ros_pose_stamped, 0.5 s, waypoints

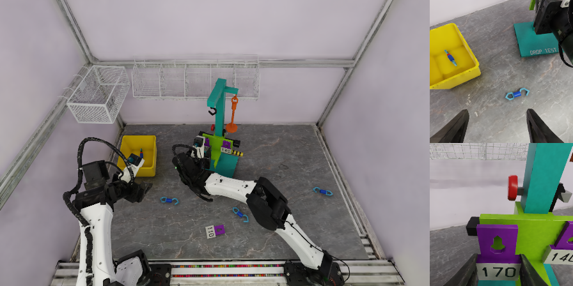R 455 89 168, 94 -31 -12, -31 -95 1, 46. L 267 317 203, 64 -30 -70, -44 -90 -2, 69. Camera -102 56 877, 63 -1 -77, -1 -100 1
right_pose: {position: {x: 0.4554, y: 0.0887, z: 0.1677}, orientation: {x: 0.740, y: -0.113, z: 0.654, w: 0.107}}
right_gripper: {position: 0.0458}
left_pose: {position: {x: 0.2674, y: 0.3166, z: 0.2033}, orientation: {x: 0.898, y: -0.212, z: 0.376, w: 0.078}}
left_gripper: {position: 0.0694}

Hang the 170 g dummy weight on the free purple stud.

right_pose: {position: {x: 0.4630, y: 0.0834, z: 0.1722}, orientation: {x: 0.738, y: -0.115, z: 0.656, w: 0.107}}
right_gripper: {position: 0.0348}
left_pose: {position: {x: 0.2674, y: 0.3165, z: 0.2034}, orientation: {x: 0.899, y: -0.212, z: 0.376, w: 0.079}}
left_gripper: {position: 0.0697}
